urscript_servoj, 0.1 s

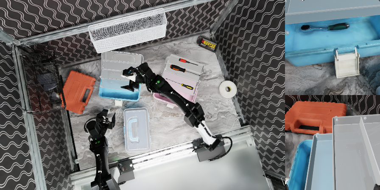R joints 32 141 128 -20 -34 -15, 512 119 179, 30 84 -45, 92 -37 -8, 92. L joints 7 78 31 5 31 24, 347 263 101, 71 -42 -57, -51 -86 1, 65. Camera 212 85 1246, 17 -4 -98, -26 -97 0
servoj([0.5509, 2.4636, 2.2387, -0.3443, -0.5950, -0.2601]) # right
rq_move(3) # right
servoj([0.1273, 1.3630, 0.5368, 0.0941, 0.5446, 0.4141]) # left
rq_move(77) # left

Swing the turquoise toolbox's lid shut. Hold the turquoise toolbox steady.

servoj([0.5490, 2.5257, 2.2701, -0.3566, -0.6366, -0.3029]) # right
rq_move(2) # right
servoj([0.1246, 1.3610, 0.5429, 0.0952, 0.5422, 0.4188]) # left
rq_move(75) # left
